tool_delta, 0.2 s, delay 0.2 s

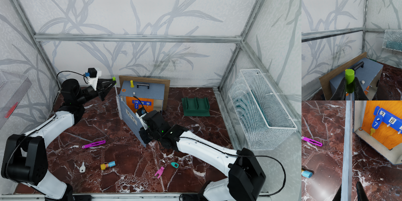R -20 717 433, -45 70 56, 78 0 62, 14. L -167 558 590, 79 -4 62, 62 1 -79, 13. Camera 902, 1 76 65, 100 -2 0

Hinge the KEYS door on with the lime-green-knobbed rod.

R500500500500500500499 L463499500501494497496
